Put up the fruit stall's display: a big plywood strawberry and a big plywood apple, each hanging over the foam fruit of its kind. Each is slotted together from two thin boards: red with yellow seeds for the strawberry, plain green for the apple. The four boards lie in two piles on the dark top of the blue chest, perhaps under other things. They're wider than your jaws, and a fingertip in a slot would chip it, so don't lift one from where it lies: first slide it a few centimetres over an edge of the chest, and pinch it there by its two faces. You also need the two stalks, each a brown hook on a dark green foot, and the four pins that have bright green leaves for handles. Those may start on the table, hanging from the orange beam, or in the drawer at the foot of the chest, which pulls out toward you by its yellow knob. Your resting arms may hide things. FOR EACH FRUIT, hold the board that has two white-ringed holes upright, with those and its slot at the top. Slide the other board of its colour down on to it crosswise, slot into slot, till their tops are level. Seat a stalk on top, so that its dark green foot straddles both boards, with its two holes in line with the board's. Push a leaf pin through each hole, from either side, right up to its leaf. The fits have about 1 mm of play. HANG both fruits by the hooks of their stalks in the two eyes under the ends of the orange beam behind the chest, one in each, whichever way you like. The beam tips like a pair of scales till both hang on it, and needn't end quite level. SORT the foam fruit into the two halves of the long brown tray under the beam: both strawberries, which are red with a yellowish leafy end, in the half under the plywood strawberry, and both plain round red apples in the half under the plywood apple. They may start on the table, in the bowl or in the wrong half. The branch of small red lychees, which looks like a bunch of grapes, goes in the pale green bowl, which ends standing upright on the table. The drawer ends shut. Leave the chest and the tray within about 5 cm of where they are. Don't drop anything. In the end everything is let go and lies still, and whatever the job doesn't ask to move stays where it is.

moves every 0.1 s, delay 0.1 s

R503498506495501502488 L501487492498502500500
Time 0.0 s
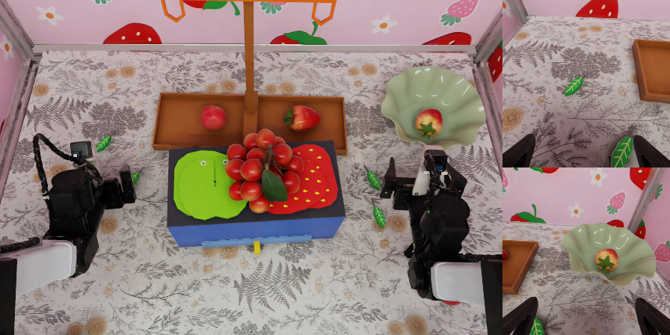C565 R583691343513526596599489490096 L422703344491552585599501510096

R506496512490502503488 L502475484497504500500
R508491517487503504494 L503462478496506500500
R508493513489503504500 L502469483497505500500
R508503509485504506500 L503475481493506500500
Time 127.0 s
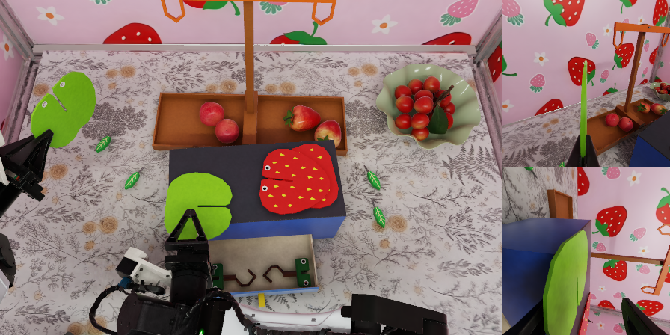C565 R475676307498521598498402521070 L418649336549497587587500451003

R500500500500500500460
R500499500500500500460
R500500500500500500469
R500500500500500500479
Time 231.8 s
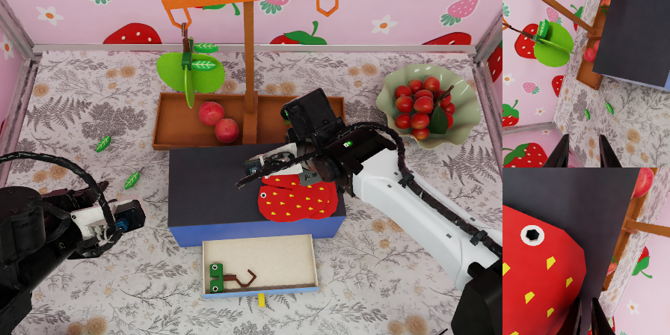C565 R522681344486585550474448581012 L445653311529557577529572437030

R506506478494499498500
R506506478494499498500
R505506480494499498500
R505506483494500498500
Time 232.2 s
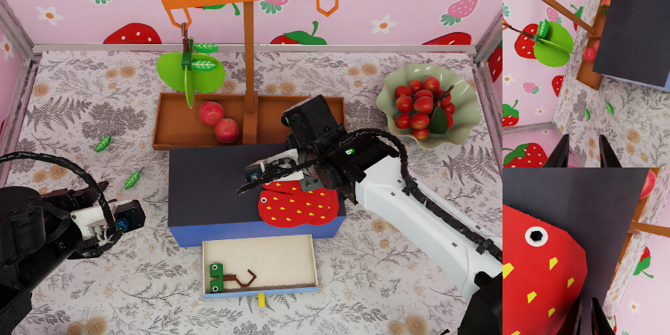C565 R522681341485585550474448581012 L445653311529557577529572437030

R505505485494500498500
R505505486495500498500
R505506486495499497500
R505506486495499497500
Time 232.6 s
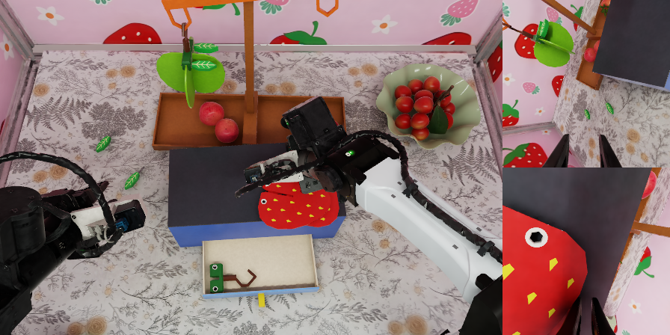C565 R522681340485585550474448581012 L445653311529557577529572437030

R505506488495499498500
R505505490495499498500
R504505492496500498500
R503505495497500499500
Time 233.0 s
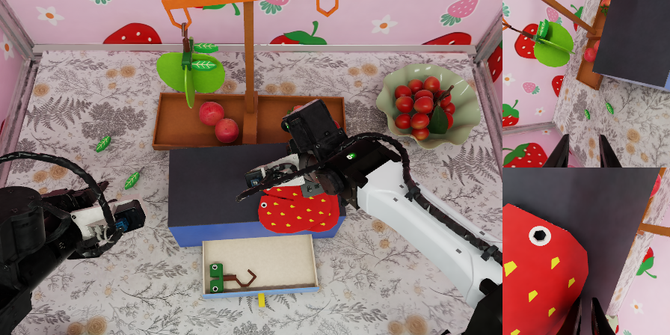C565 R523681339486586548473450582012 L445653311529557577529572437030

R502504497
R501504497
R501504497
R501484498500501499500
R502465499503502500500
